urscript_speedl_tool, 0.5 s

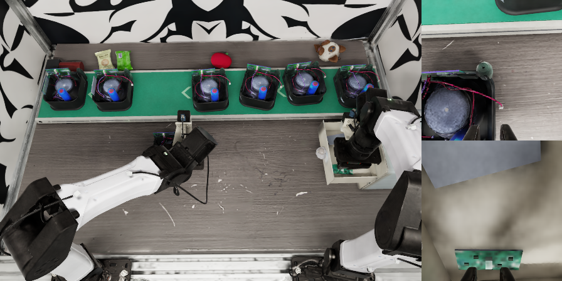R 338 796 279, 0 99 -10, 100 0 -7, 17. L -85 794 329, -1 81 59, 100 2 -2, 16. Camera 881, -2 91 41, 100 2 0

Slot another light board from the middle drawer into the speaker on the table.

speedl(in_tool([0.001, 0.001, 0.001, -0.01, 0.00, 0.00]), a=5) # right
rq_move(205) # right
speedl(in_tool([0.012, 0.001, -0.016, 0.00, 0.00, 0.00]), a=5) # left
rq_move(204) # left
